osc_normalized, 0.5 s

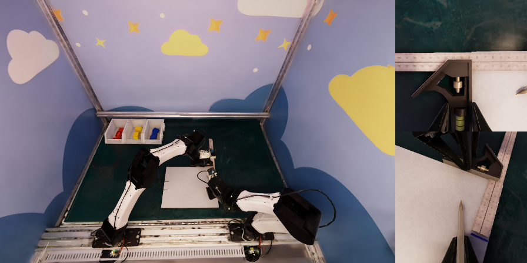R 229 -139 30, 69 22 -69, 35 -94 4, 7. L 359 -101 31, 0 -48 -88, -100 3 -1, 28. Camera -156 -26 891, 67 -5 -74, -4 -100 3

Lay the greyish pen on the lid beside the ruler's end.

[0.003, 0.000, -0.081, 0.001, -0.006, -0.003, 1.00, 0.000, 0.000, 0.000, 0.000, 0.000, 0.000, 1.00]
